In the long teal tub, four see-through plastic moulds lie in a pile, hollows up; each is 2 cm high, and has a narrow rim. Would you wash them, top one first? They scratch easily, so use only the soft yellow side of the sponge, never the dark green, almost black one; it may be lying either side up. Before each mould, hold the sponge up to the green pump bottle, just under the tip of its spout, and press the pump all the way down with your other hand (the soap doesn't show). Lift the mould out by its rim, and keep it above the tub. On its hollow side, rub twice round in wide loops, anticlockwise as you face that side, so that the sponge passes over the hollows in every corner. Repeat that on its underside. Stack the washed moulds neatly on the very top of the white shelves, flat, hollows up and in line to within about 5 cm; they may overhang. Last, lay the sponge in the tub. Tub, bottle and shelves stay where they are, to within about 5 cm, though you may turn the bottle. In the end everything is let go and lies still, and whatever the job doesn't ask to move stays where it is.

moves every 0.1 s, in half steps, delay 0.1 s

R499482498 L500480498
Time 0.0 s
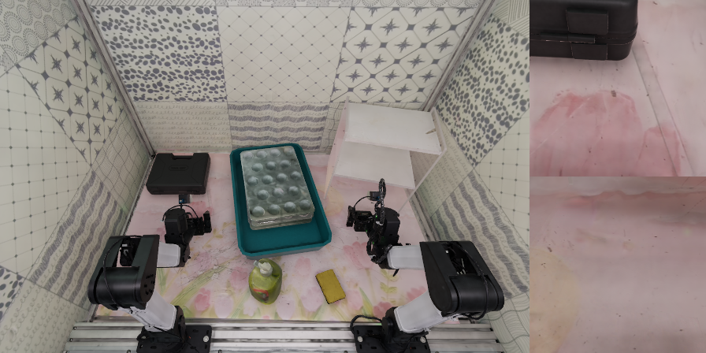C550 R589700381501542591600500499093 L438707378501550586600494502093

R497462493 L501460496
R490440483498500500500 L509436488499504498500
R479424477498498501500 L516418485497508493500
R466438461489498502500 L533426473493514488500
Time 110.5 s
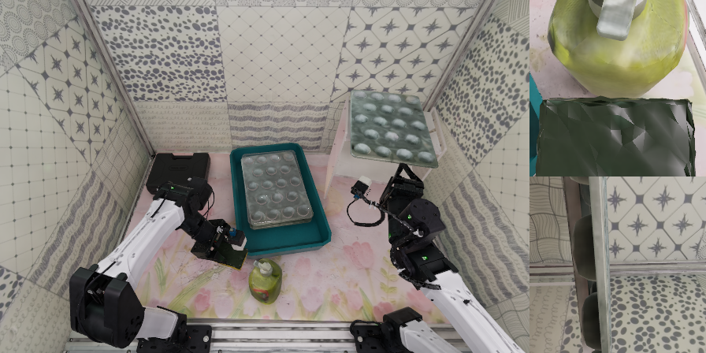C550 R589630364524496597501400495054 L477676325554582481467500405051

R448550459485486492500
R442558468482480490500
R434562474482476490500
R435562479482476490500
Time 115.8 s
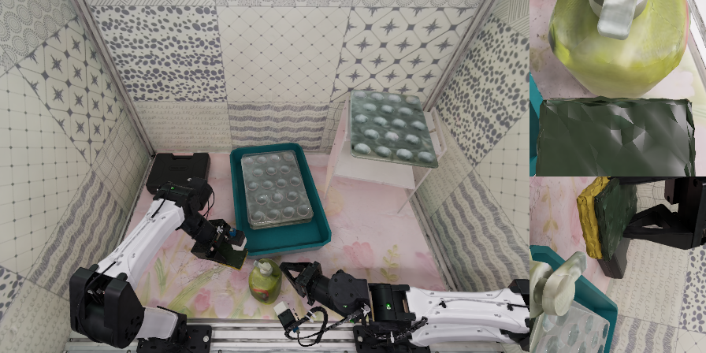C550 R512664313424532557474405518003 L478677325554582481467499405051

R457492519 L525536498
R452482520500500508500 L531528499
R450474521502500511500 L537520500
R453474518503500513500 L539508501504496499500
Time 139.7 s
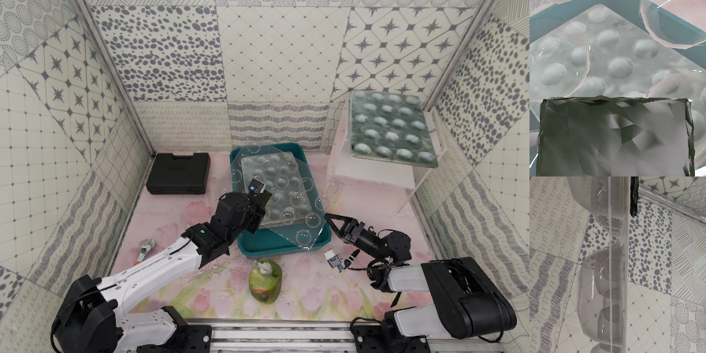C550 R546667353417486555488410459003 L495665364537546581586515452051

R500490498 L499514494495502503500
R500488498506500501498 L501512496
R502488499506500501498 L501510496
R502488499508500502498 L501510496
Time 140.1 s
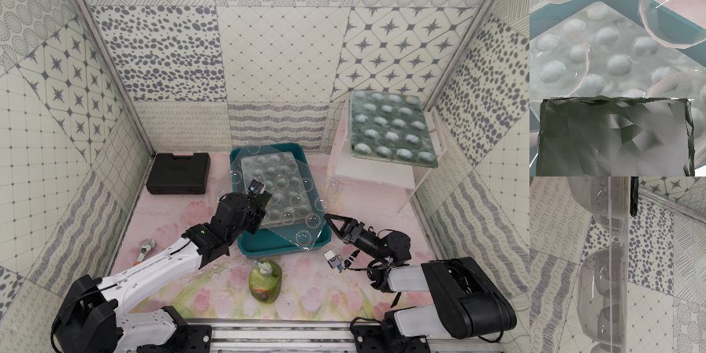C550 R546667353417487555488409460003 L495666364537547580586515452051

R500486498508500502498 L499508496
R499486498508500502498 L499506496
R500484498508500502498 L500504498
R502484499510500502498 L499504498
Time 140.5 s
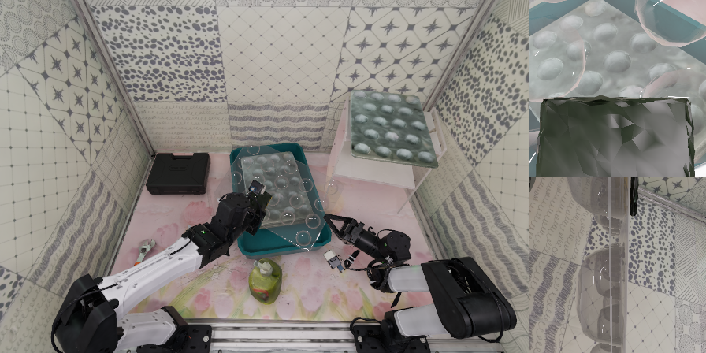C550 R546668353417487555488409461003 L495667363537548580586515451051

R502484499510500502498
R500484498510500502498
R499480496512500503498
R501478496512500503498 L500496502
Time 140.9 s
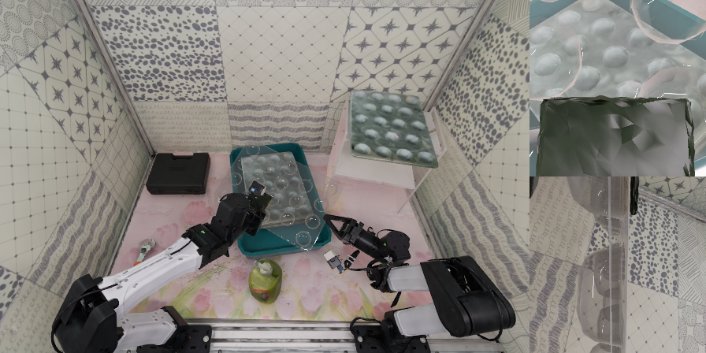C550 R546669353417488555488408462003 L495668363537549579586515451051

R502478499512500503498 L500496502
R502478499512500501498 L500496502
R501478496512500501498 L500496502
R499478496512500501498 L500496502
R499478496512500501498 L524498487
R501478496512500501498 L550502471
R501478496512500501498 L570506457
R499478496512500501498 L552506471
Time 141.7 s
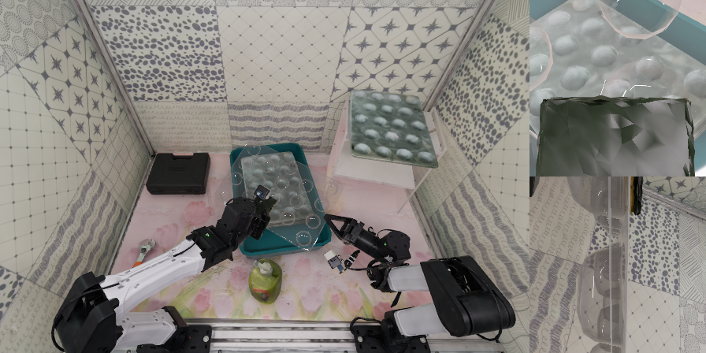C550 R547669353417488555488408462003 L500669359538549578584516449051

R497476495512500503498 L547502474502492499500
R497476493512498503498 L552500473503492497500
R497478495512498503498 L569502461501496496500
R496478493512498503498 L552502473501496496500
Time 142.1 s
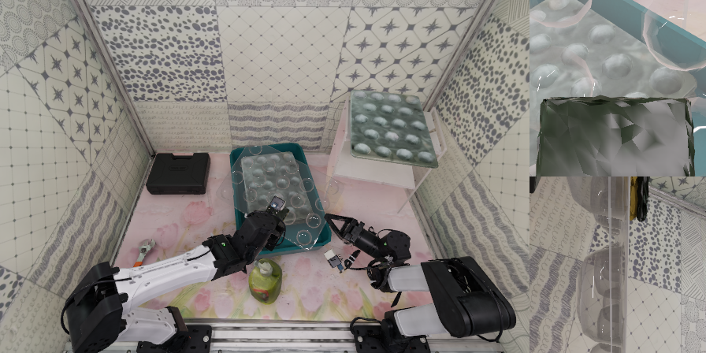C550 R547669354418488556487408462003 L510671352537549579584517449051

R497478493512498503498 L552500473499494496500
R496478493512498503498 L557500468499494496500
R496478493512496503498 L574504458
R497478493512498503498 L554504470
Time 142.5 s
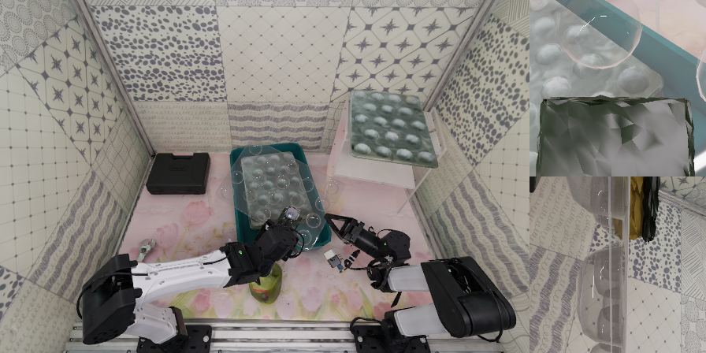C550 R547669354418488556487408462003 L519672346537549579584518449051

R499478494512498503498 L549496493499494496500
R499480494512498503498 L553488510499494496500
R499480494512498503498 L546476540
R498480491512496503498 L530468563
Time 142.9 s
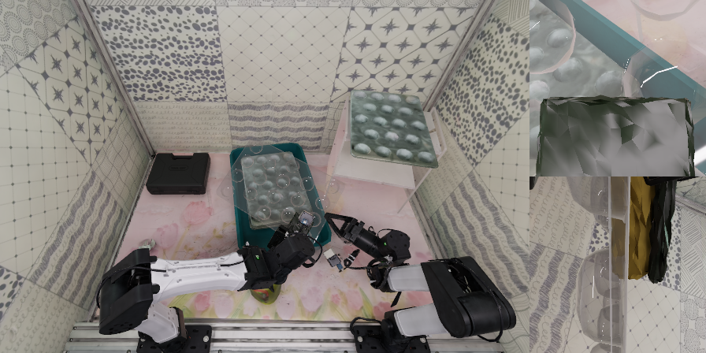C550 R547668355419488558487408462003 L527672344535548580585519451051

R493482486512492501498 L515464575497502493500
R493484484510492500498 L519460587
R492488480510492500498 L528460591
R494488480511492498498 L527466578
